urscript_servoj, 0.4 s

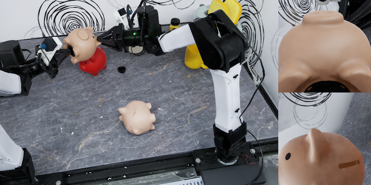R joints 26 112 69 30 -48 56, 416 36 213, 27 95 -16, 35 -25 -90, 19. L joints -2 92 36 43 52 36, 384 158 201, 56 -82 -10, -77 -48 -42, 9. Camera -322 25 780, 64 -11 -76, -17 -99 0
servoj([0.4518, 1.9611, 1.2038, 0.5205, -0.8335, 0.9738]) # right
rq_move(203) # right
servoj([-0.0289, 1.5981, 0.6355, 0.7540, 0.9111, 0.6271]) # left
rq_move(232) # left

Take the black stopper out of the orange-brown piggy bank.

rq_move(255) # right
servoj([-0.0429, 1.6162, 0.6398, 0.7750, 0.8962, 0.6046]) # left
rq_move(235) # left
